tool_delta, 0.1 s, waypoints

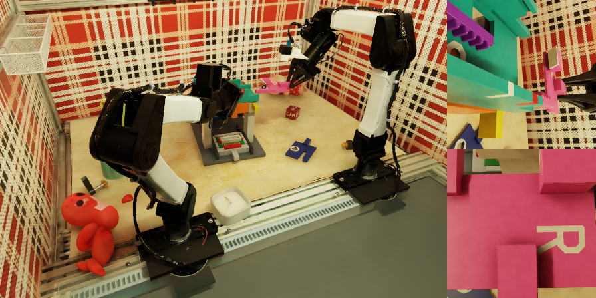R 231 419 985, -57 81 -16, -25 1 97, 18. L 41 400 843, 49 28 83, 42 -91 6, 31. Camera 640, 0 58 82, 100 0 0

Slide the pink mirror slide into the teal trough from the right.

R512504516498495500482 L500500500499500499501
